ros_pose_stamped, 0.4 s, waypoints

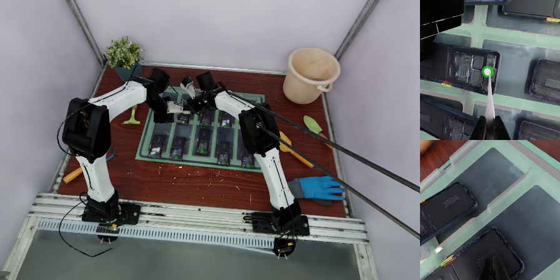R 480 75 37, 28 60 -75, 74 -63 -24, 0. L 380 134 77, 13 -28 -95, -99 -11 -10, 8. Camera -147 -45 872, 48 1 -88, 6 -100 2
right_pose: {position: {x: 0.4800, y: 0.0753, z: 0.0371}, orientation: {x: -0.864, y: -0.355, z: -0.260, w: 0.243}}
right_gripper: {position: 0.0000}
left_pose: {position: {x: 0.3796, y: 0.1340, z: 0.0765}, orientation: {x: 0.730, y: -0.666, z: 0.143, w: 0.062}}
left_gripper: {position: 0.0079}

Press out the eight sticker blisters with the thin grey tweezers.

right_pose: {position: {x: 0.4787, y: 0.0757, z: 0.0289}, orientation: {x: -0.866, y: -0.358, z: -0.251, w: 0.243}}
left_pose: {position: {x: 0.3822, y: 0.1320, z: 0.0881}, orientation: {x: 0.727, y: -0.665, z: 0.160, w: 0.059}}
left_gripper: {position: 0.0000}
